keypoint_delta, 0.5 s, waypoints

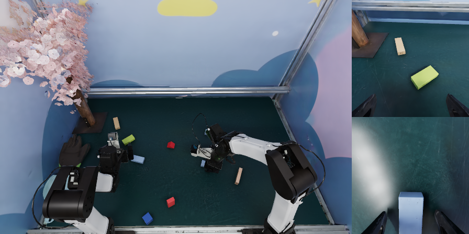R 157 859 416, -24 97 7, 31 1 95, 64. L -265 811 485, -10 41 91, 99 2 10, 96. Camera 876, 0 77 63, 100 0 0

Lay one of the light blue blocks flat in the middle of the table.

R500500500520501561480500439
